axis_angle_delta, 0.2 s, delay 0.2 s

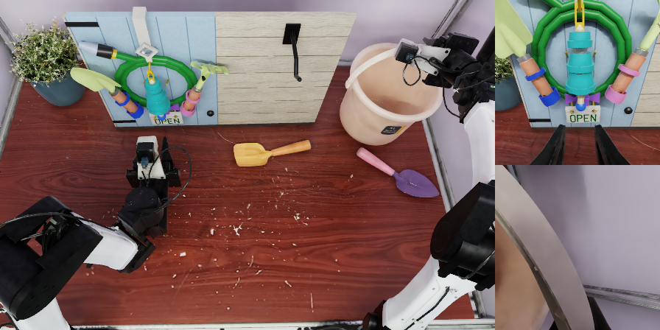R 563 -433 279, 90 14 -41, 43 -19 88, 13. L 392 140 149, 100 4 0, 4 -100 0, 30. Camera -7 -7 861, 44 -6 -90, -2 -100 5

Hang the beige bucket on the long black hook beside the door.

right position: 0.0 0.0 0.5; rotation: -0.29 -0.83 0.47 0.9; gripper: 0.0
left position: 0.0 0.0 0.0; gripper: 3.1
